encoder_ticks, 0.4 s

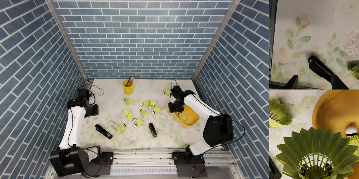R joints 13 92 72 -63 0 10, 300 -237 117, 11 2 -99, 5 -100 -2, 28. L joints 10 70 67 -69 0 0, 247 348 189, 30 5 -95, 17 -99 0, 52. Camera -122 62 883, 64 0 -77, 0 -100 0
2197,3096,2862,1333,2052,2161,28,2158,2846,2809,1262,2048,2053,52

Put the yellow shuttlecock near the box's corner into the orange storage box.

2130,3216,2994,1319,2150,2646,0,2158,2846,2809,1262,2048,2053,53
